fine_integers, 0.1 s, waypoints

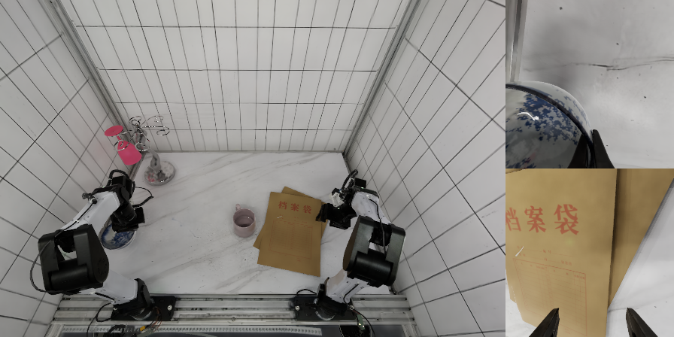R 288 -350 81, 18 31 -93, -18 -92 -34, 60. L 254 395 89, 1 15 -99, 39 -91 -13, 5. Camera -126 -59 899, 64 0 -77, 0 -100 0
28800,-35049,8105,-27792,3002,-2071,6009,25351,39531,8895,-29364,-6000,-625,472

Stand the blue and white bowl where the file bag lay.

28705,-35014,8102,-27814,3043,-2093,6024,26347,34531,8895,-28991,-6964,-470,0
